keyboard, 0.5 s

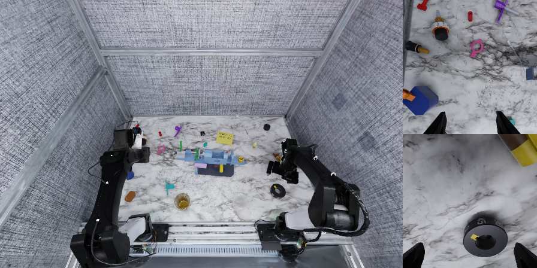R 393 802 368, 3 100 4, 90 -1 -43, 95. L -274 661 421, 0 80 59, 100 0 0, 54. Camera 878, 0 78 63, 100 0 0

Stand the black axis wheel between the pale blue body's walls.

R> d5 f1 s19 k1 e2 j1
